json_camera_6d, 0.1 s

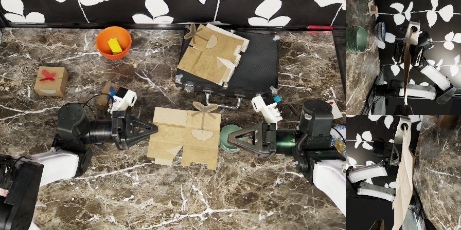R 142 56 799, -99 -5 13, 11 25 96, 38. L -50 36 824, 100 -4 0, -1 -42 -91, 2. Camera 939, -2 -40 -92
{"right": {"position": [0.142, 0.056, 0.799], "rotation": [0.083, -0.967, 0.240, 0.115, 0.248, 0.962], "gripper": 0.038}, "left": {"position": [-0.050, 0.036, 0.824], "rotation": [-0.038, -0.906, 0.422, -0.015, -0.422, -0.907], "gripper": 0.002}}

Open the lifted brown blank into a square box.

{"right": {"position": [0.140, 0.056, 0.805], "rotation": [0.115, -0.945, 0.307, 0.081, 0.317, 0.945], "gripper": 0.036}, "left": {"position": [-0.050, 0.036, 0.824], "rotation": [-0.038, -0.906, 0.422, -0.015, -0.421, -0.907], "gripper": 0.000}}
